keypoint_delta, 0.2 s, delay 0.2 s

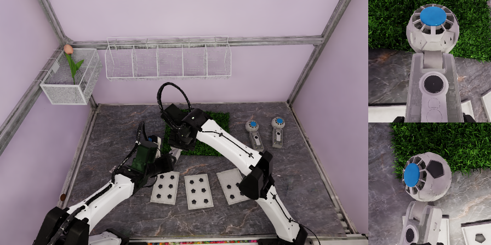R -24 713 473, -18 94 29, 95 24 -18, 18. L -68 759 426, 45 67 59, 86 -51 -8, 46. Camera 878, -1 77 64, 100 1 0

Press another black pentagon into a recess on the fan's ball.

R500512507506497509493495510 L500500500461523504539476497
